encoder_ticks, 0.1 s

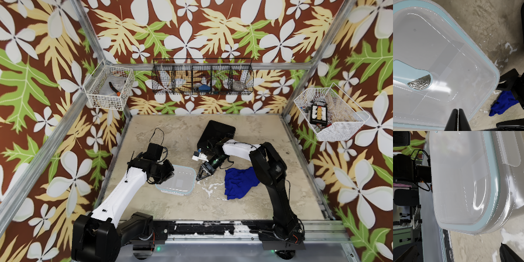R joints 36 127 88 -55 -64 -18, 228 56 68, -57 70 -44, 44 -19 -88, 84. L joints -14 66 47 -49 19 -51, 228 194 116, 24 -39 -89, 49 -74 46, 0. Camera -104 63 864, 63 1 -78, 0 -100 -1
2455,3496,3052,1420,1325,1844,84,1888,2796,2581,1486,2266,1466,0

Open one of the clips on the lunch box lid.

2456,3493,3057,1420,1330,1845,83,1888,2796,2581,1486,2266,1466,0
